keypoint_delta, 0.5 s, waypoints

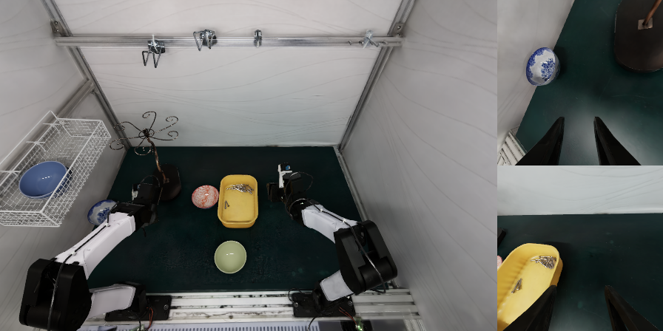R 121 758 547, -25 54 80, 97 16 19, 67. L -409 773 411, -51 76 41, 84 34 42, 39. Camera 883, 1 76 65, 100 -1 0

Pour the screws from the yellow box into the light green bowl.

R422502504552521510518514477 L434501546496497507493501487
